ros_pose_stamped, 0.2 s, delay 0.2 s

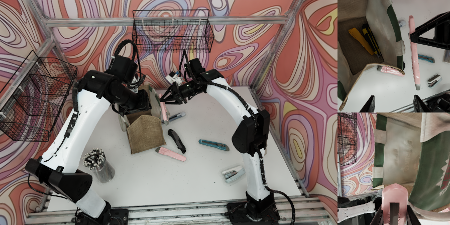R 408 42 263, -6 88 -47, 26 -44 -86, 27. L 321 121 322, 37 -35 -86, -9 -94 34, 48. Camera -110 46 827, 62 -3 -78, -5 -100 0
right_pose: {position: {x: 0.4085, y: 0.0423, z: 0.2630}, orientation: {x: -0.847, y: -0.129, z: -0.042, w: 0.514}}
right_gripper: {position: 0.0271}
left_pose: {position: {x: 0.3210, y: 0.1206, z: 0.3220}, orientation: {x: 0.965, y: -0.009, z: 0.194, w: 0.177}}
left_gripper: {position: 0.0480}

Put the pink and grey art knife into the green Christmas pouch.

right_pose: {position: {x: 0.4111, y: 0.0556, z: 0.2993}, orientation: {x: -0.820, y: -0.142, z: -0.079, w: 0.549}}
right_gripper: {position: 0.0164}
left_pose: {position: {x: 0.3085, y: 0.0876, z: 0.3330}, orientation: {x: 0.944, y: 0.052, z: 0.278, w: 0.171}}
left_gripper: {position: 0.0489}
